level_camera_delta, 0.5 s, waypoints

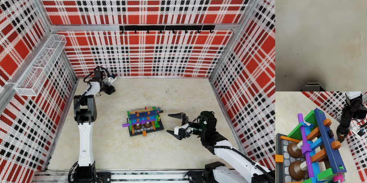R 170 697 354, -92 21 32, 9 -69 72, 78. L -197 854 723, 39 78 49, 80 -2 -60, 33. Camera 886, 0 77 64, 100 0 0

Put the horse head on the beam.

R500500500500500500501 L498494504502499502499
